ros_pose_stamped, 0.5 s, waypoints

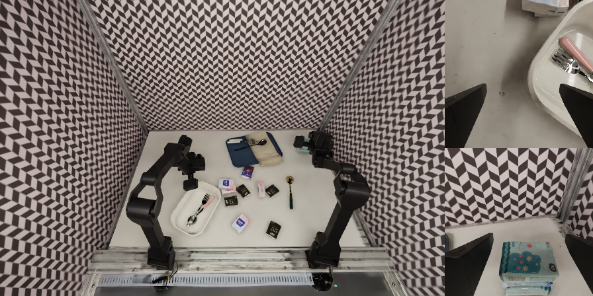R 562 -413 124, 92 -18 -35, -19 -98 -1, 79. L 340 203 97, 6 -26 -96, -99 -14 -3, 79. Camera -110 67 878, 63 0 -78, -1 -100 -1
right_pose: {position: {x: 0.5619, y: -0.4128, z: 0.1241}, orientation: {x: 0.818, y: -0.080, z: 0.567, w: 0.052}}
right_gripper: {position: 0.0790}
left_pose: {position: {x: 0.3399, y: 0.2027, z: 0.0973}, orientation: {x: 0.746, y: -0.652, z: 0.112, w: 0.078}}
left_gripper: {position: 0.0786}

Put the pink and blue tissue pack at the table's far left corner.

right_pose: {position: {x: 0.5618, y: -0.4128, z: 0.1244}, orientation: {x: 0.817, y: -0.080, z: 0.568, w: 0.052}}
right_gripper: {position: 0.0795}
left_pose: {position: {x: 0.3276, y: 0.0620, z: 0.0970}, orientation: {x: 0.665, y: -0.715, z: 0.141, w: 0.163}}
left_gripper: {position: 0.0789}
